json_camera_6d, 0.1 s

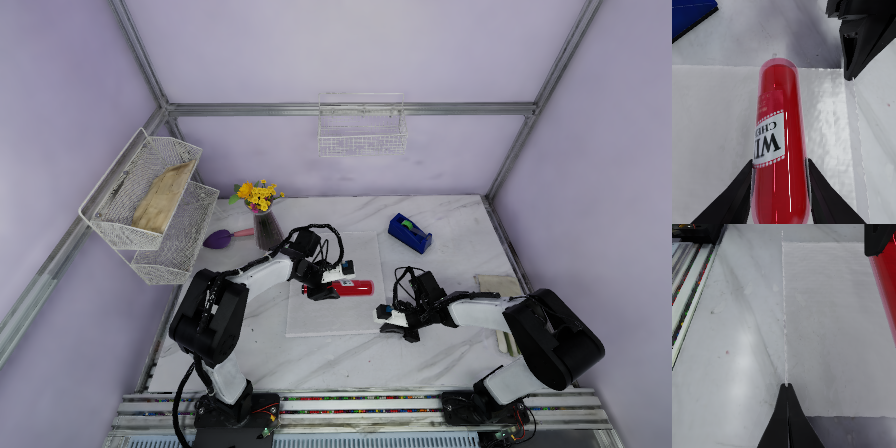R 138 303 865, -71 48 51, -5 -76 64, 1. L -4 189 890, 59 46 66, 7 79 -61, 49. Camera 882, 0 -64 -77
{"right": {"position": [0.138, 0.303, 0.865], "rotation": [-0.702, -0.432, -0.567, -0.052, -0.762, 0.645], "gripper": 0.001}, "left": {"position": [-0.004, 0.189, 0.890], "rotation": [0.807, -0.406, -0.428, 0.071, 0.787, -0.612], "gripper": 0.049}}

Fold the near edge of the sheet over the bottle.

{"right": {"position": [0.141, 0.303, 0.862], "rotation": [-0.714, -0.438, -0.547, -0.038, -0.755, 0.654], "gripper": 0.000}, "left": {"position": [0.017, 0.188, 0.872], "rotation": [0.716, -0.456, -0.528, 0.006, 0.760, -0.650], "gripper": 0.006}}
